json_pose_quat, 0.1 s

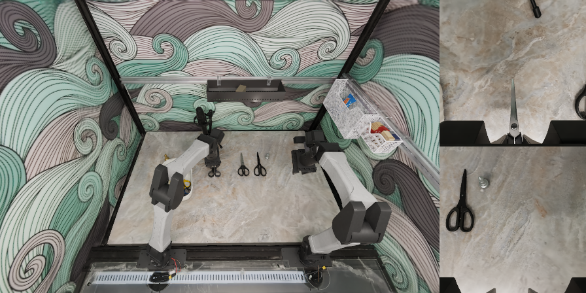R 317 -314 157, 40 0 -92, 0 -100 0, 41. L 394 89 94, 35 -5 -94, 6 -100 7, 18. Camera -124 62 878, 65 -1 -76, -1 -100 0
{"right": {"position": [0.317, -0.314, 0.157], "rotation": [0.001, -0.979, -0.002, -0.205], "gripper": 0.041}, "left": {"position": [0.394, 0.089, 0.094], "rotation": [0.029, 0.983, 0.033, 0.177], "gripper": 0.018}}

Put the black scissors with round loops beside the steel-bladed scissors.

{"right": {"gripper": 0.040}, "left": {"position": [0.415, 0.067, 0.064], "rotation": [0.031, 0.982, 0.008, 0.186], "gripper": 0.000}}
